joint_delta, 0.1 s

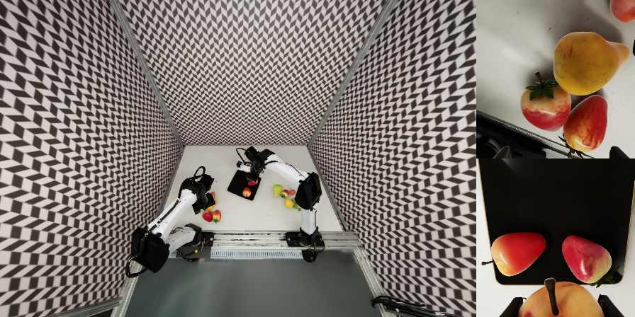R joints 39 114 105 -68 -6 -27, 325 -17 144, 10 19 -98, 91 -41 1, 48. L joints -21 62 48 -75 -1 -52, 144 251 113, 0 0 -100, 50 -86 0, 67. Camera -118 59 882, 63 1 -78, 0 -100 -1

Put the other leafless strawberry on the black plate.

R502530538487490504497 L525471495477500524501
